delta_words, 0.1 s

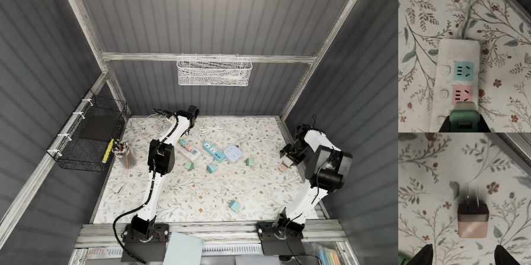R 508 810 456, -4 100 -2, 61 2 -79, 62. L -127 773 633, -45 81 37, 61 -3 79, 25. Camera 887, 1 78 63, 100 -1 0

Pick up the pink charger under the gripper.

R right 10 down 2 near 2 ccw 1 tipright 2 open 1 L right 3 down 16 near 6 tipnear 2 tipleft 1 close 25
